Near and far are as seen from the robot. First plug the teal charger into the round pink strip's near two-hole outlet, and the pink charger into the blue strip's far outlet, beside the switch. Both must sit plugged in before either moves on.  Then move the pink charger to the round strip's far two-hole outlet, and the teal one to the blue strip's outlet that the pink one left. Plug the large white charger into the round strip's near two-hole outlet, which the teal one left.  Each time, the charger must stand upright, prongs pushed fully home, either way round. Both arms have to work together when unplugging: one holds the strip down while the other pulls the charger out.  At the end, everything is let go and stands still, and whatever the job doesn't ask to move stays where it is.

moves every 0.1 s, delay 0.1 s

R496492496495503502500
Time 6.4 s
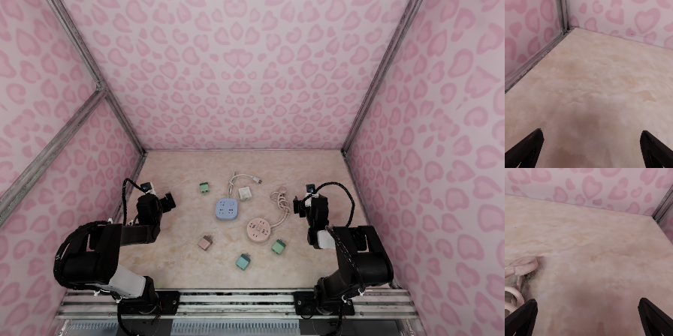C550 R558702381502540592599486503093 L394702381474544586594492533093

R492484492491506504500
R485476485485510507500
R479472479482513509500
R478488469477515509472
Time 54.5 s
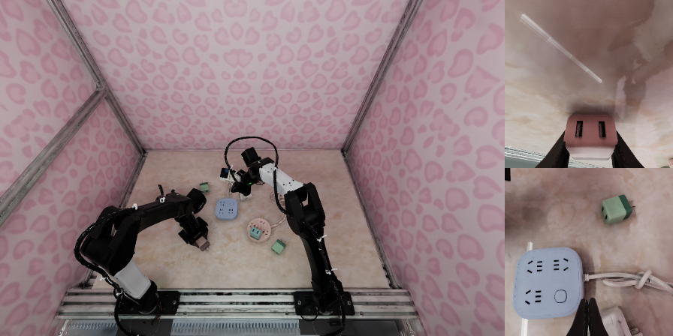C550 R474701387436577502507502600000 L447718333522595479568501573039

L501486503509507501462
L502477507515511502490
L502471510520514502490
L501470514522516503490
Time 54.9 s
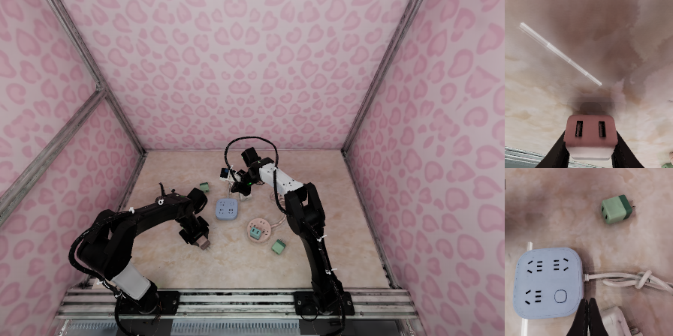C550 R474701387436577502507502600000 L448713334520597487573494568039

L501471516523517505490
L501474519524517506490
L503473524525517506490
L505472529527516506490
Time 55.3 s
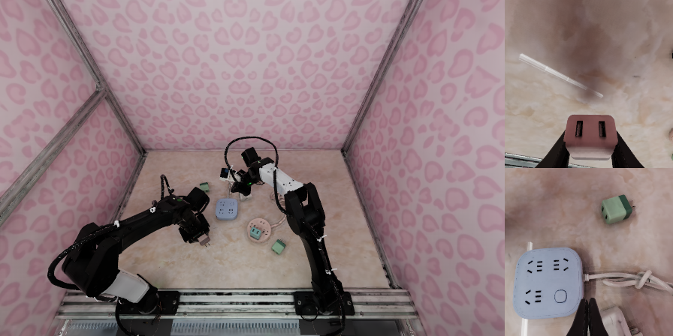C550 R474701387436577502507502600000 L449707336514599503583486553039

L507471533528516506490
L509470537529516505490
L510468540530515505490
L511468542532514505490
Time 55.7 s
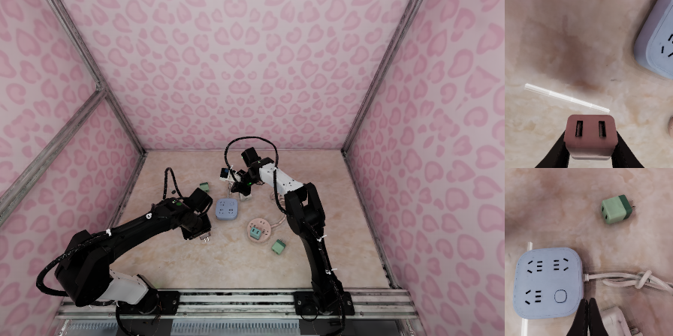C550 R474701387436577502507502600000 L450702341510597521591483537039

L513468543533514505490
L514469544533513506490
L512472544533512507490
L511476543532511508490
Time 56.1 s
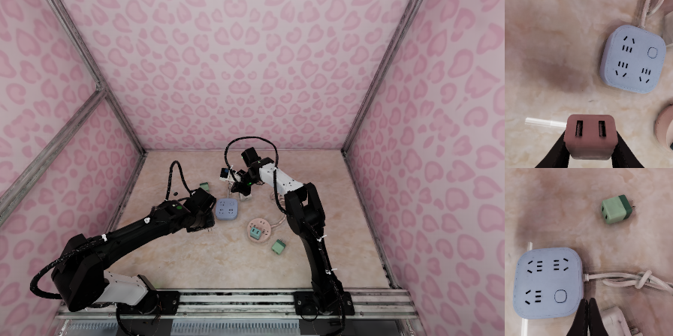C550 R474701387436577502507502600000 L454697350509590544596481519039

L511476543533510508490
L513476544534508507490
L514476545535507507490
L515479545535506507490
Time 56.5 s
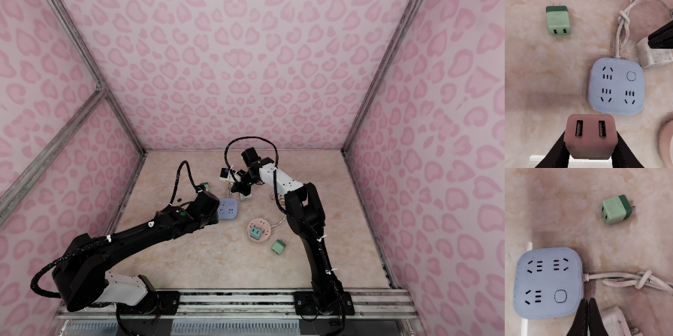C550 R474701387436577502507502600000 L456696357507579561599486507039

L514481544535504507490
L511480536528502504490
L510477531525501502490
L510475528524500501490
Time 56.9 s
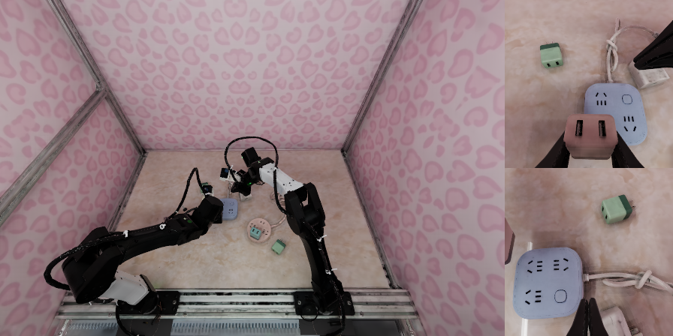C550 R474701387436577502507502600000 L459697366505563577600494498039

L509480525523499501490
L508485522522499502490
L505483519518499501490
L505481517518498500490
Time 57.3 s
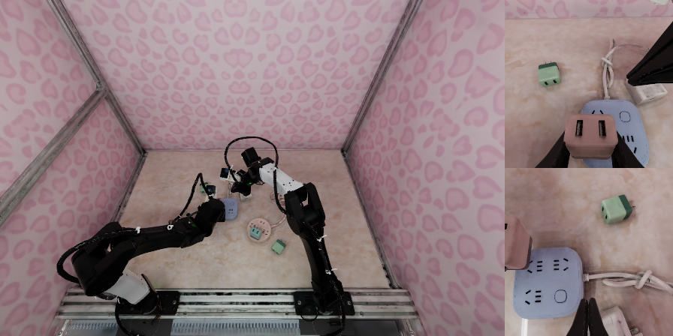C550 R474701387436577502507502600000 L461698370504553585600499496039

L505480516517498499490
L504484514517498499490
L503488513516497500490
L503487513517497500490
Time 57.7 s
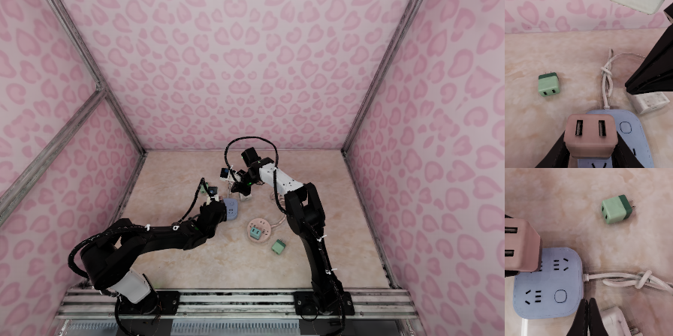C550 R474701387436577502507502600000 L462698372503546589600500496039

L504486513517497500490
L503483511515497498490
L502480510512498497490
L502478508510498497490
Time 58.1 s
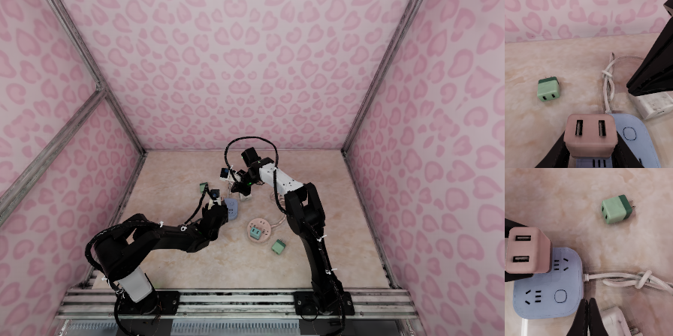C550 R474701387436577502507502600000 L462700374501538593600503497039

L501481507509498497490
L500483506508498498490
L501484506507499498490
L501488504505499498490
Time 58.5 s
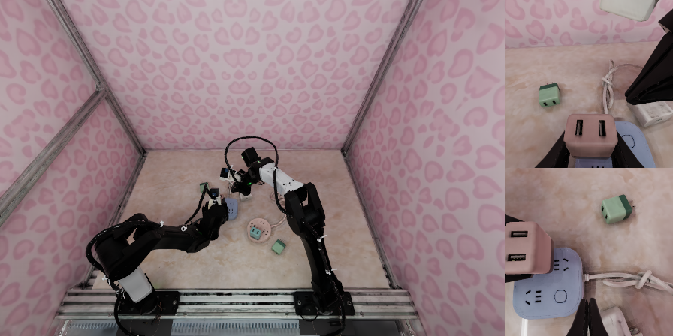C550 R474701387436577502507502600000 L462697375501534594600503498039

L501492503504499498490
L500494502
L501497501
hold
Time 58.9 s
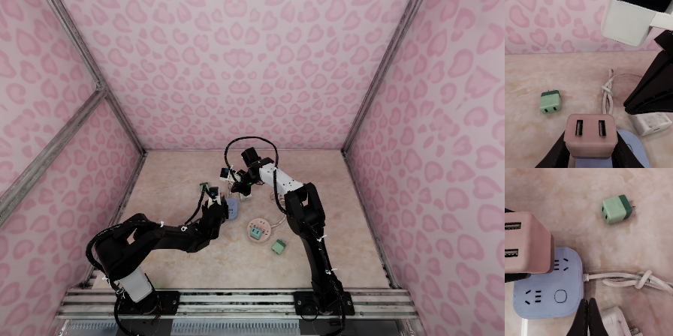C550 R474701387436577502507502600000 L462695376500530595600501499039

hold
L500502500
L500502500
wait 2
L503506499
L505509499
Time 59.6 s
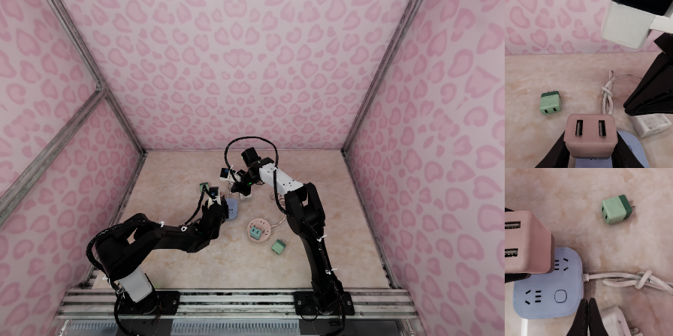C550 R474701387436577502507502600000 L463695376500530595600501500039

L506510499
L504507499
L502504501
L501503501
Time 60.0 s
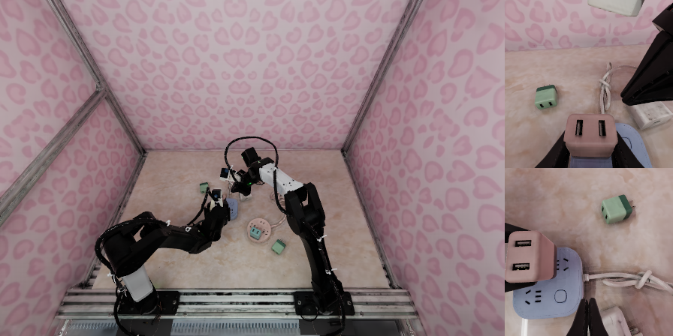C550 R474701387436577502507502600000 L464699375501532595600503498039

L500504501
L499504500
L499503500
L499502500
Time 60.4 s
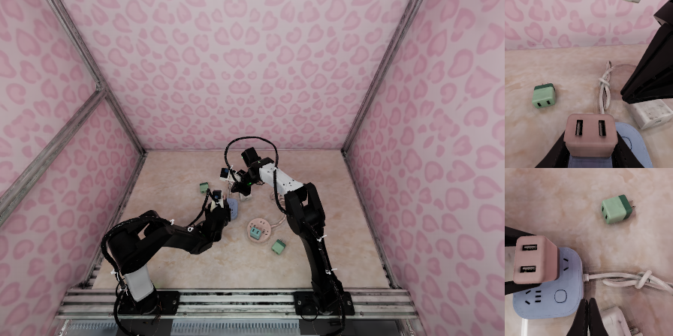C550 R474701387436577502507502600000 L464701375501531595600503498039

hold
hold
hold
hold
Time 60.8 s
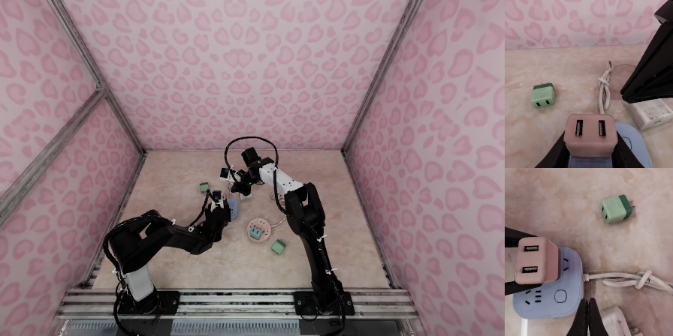C550 R474701387436577502507502600000 L464701375501531595600502498039

hold
hold
hold
hold
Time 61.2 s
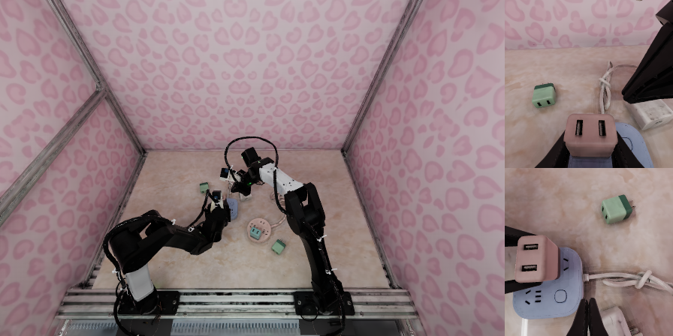C550 R474701387436577502507502600000 L464701375500530595600502499039

L500502500
L499504501
L499505501499500501490
L499506500
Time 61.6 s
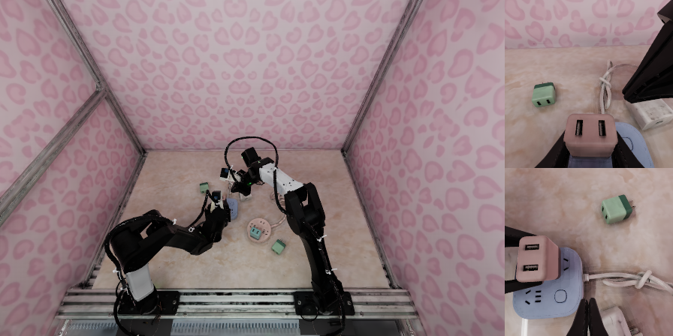C550 R474701387436577502507502600000 L464702375500531595600502499039

L499505500498500501490
L499506500
L499507500498500502490
L499509500498500502490
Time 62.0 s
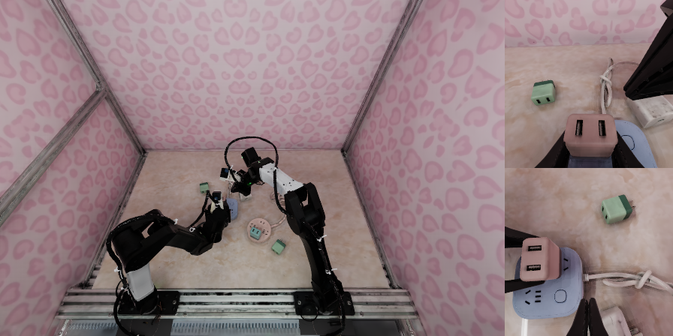C550 R474701387436577502507503600000 L464703375500531595600501500039

L499511499497501503490
L498511499497501503490
L498509499497500503490
L498510499497500503490
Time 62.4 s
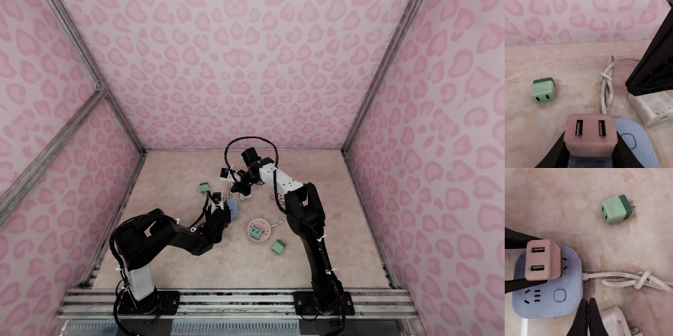C550 R474701387436577502507503600000 L464705375500532595600502500039

L498510499497501503490
L498510499497501503490
L496518496495501505490
L494527493493502507490
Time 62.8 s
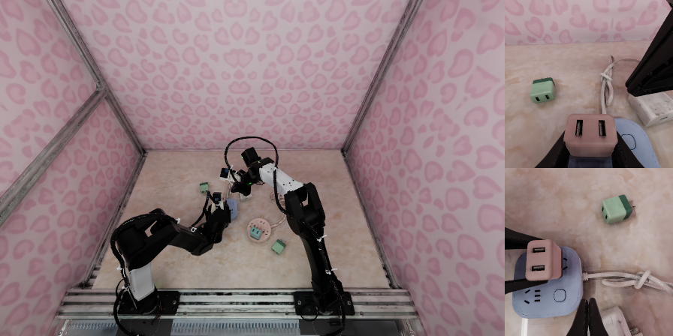C550 R474701387436577502507503600000 L464705375500531595600502500039

L491534490490502509490
L488542488488503511490
L486550485485503514490
L484556482482504516490
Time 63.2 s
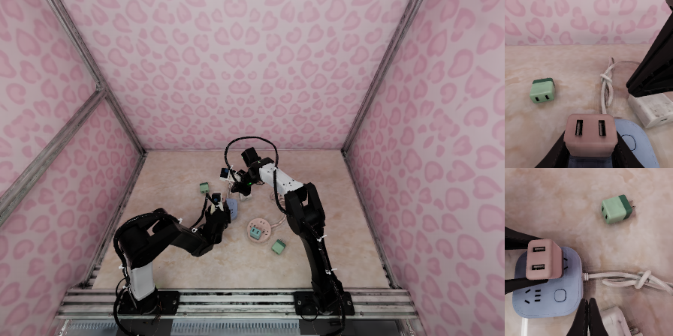C550 R474701387436577502507503600000 L464705375500528596600499500039

L483562479479504519490
L481568476477505521490
L481567476476505521490
L482563477478505520490
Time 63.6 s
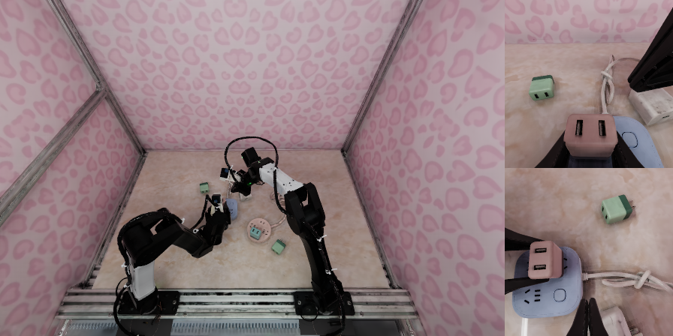C550 R474701387436577502507503600000 L464706375500528596600499501039

L482562477477505520490
L482562477477505521490
L482562477477505521490
L482562477477505521490
L482562477477505521490
L486546483482504516490
L491531490487503512490
L495516495492502508490
L499501500496501504490
L499502500496501504490
L499503499495502504490
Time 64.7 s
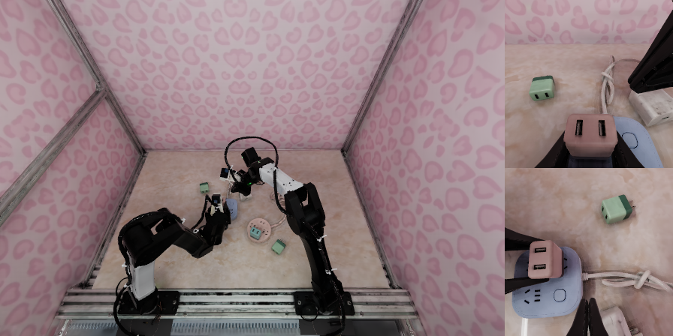C550 R474701387436577502507503600000 L464706375500529596600500501039

L499504499496502504490
L499504499496502504490
L499504499496502504490
L499504499496502504490
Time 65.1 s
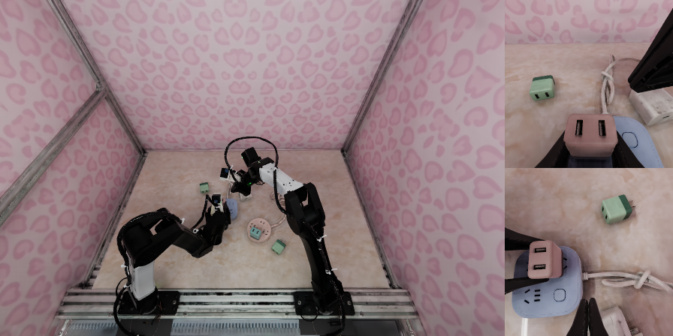C550 R474701387436577502507503600000 L464706375500529596600500500039

L499504499496502503490
L499504500497501503490
L499504500497501502490
L499504500
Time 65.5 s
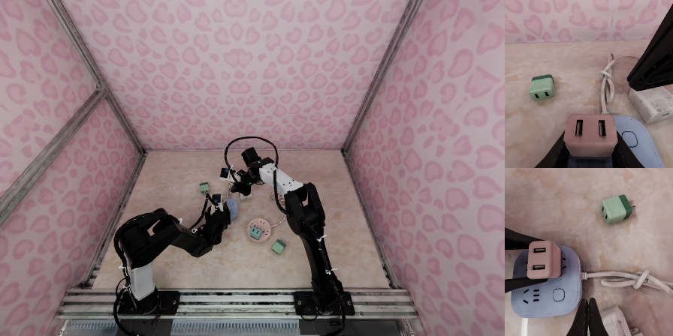C550 R474701387436577502507503600000 L464706375500531595600501499039

L499504500
L499504500
L499504500
L499504500
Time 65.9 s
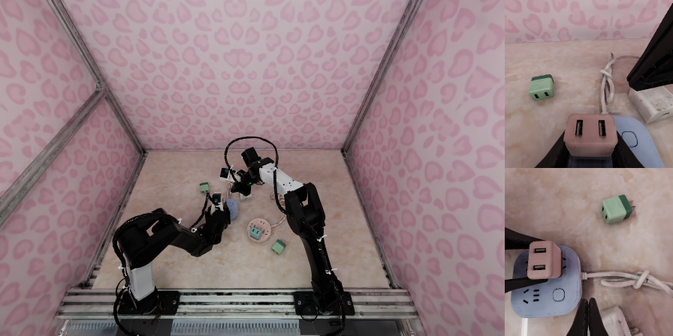C550 R474701387436577502507503600000 L464706375501532595600502499039

L499502500500500501526
L500501500500500500526
L500501500500500500523
L502494501503500497500
R502496499498505502500 L503489502504499496500
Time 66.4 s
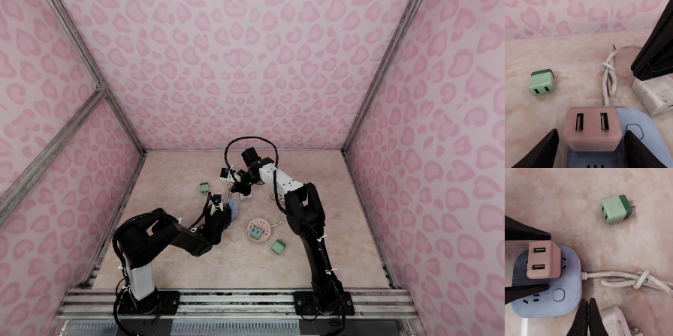C550 R474701387436577502507503600000 L463709374500536593600505498064

R505492498496510504500 L503485503505499496500
R507486495493516507500 L503477503505499496500
R506471497493520510500 L504468504506499495500
R502460499495523513500 L504454505507499494500
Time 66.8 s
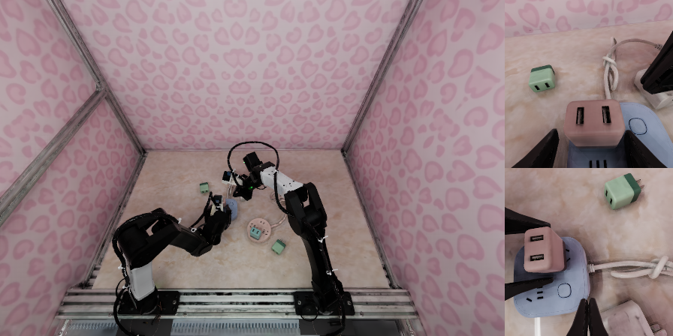C550 R477706383437578502518513598000 L462710373499539592600508497064

R498458500496524515500 L506442506508499493500
R497464498494524515500 L506437506504500494500
R495470497493524515500 L506436506499501496500
R494474497493524515500 L504440505492502498500
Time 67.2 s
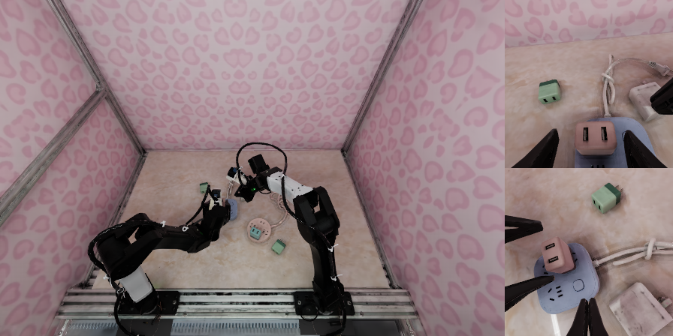C550 R479700380432572510536521591000 L463698374500538593600506497064

R493475497494524515500 L502445503487503500500
R491475500497519512500 L501462499487502500500
R489475500498519512500 L499471496484502501500
R490477500498521512500 L499474495480502502500
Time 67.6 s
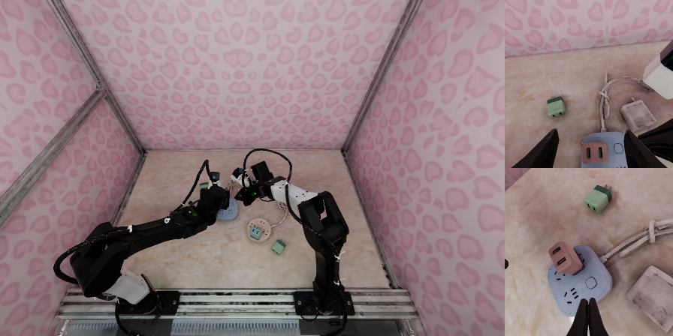C550 R479699377428567517551535579000 L464681376502548588600507494064

R492481496496524512500 L500472497478501500500
R491481496496526513500 L501473499478500499500
R490481499496527513500 L500492497476500500500
R491482500497528514500 L499508495474499501500
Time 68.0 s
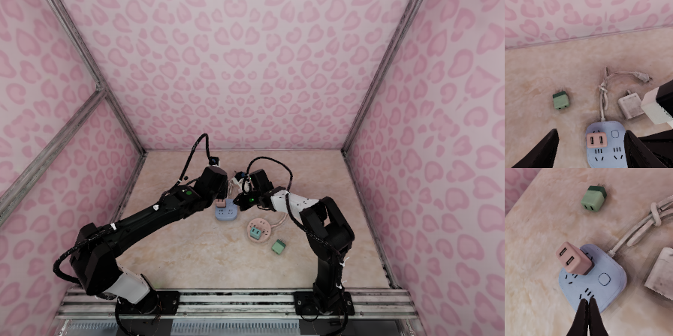C550 R477700371428564526564547561000 L463670377502567574599507490064

R491483502497528514500 L499517494474498500500
R492485502497528515500 L501517495475497498500
R492486504497529515500 L503521497477496497500
R493487505497529515500 L504525499478495496500
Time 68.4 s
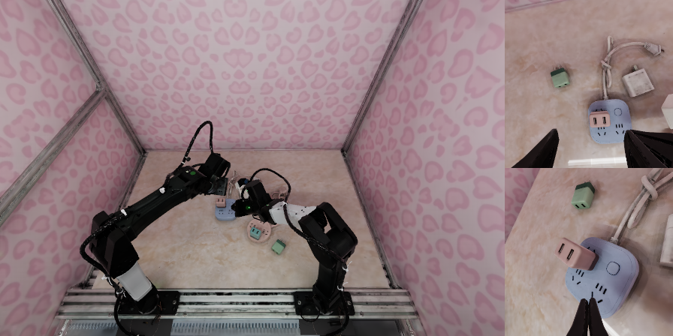C550 R475704366431563536572557540000 L462677376499586551599507490064

R494488506497529515500 L504532499479494496500
R495487508498527515500 L505533500482494496500
R496485510500523514500 L506526501487495496500
R497485512501520512500 L508519504492495495500
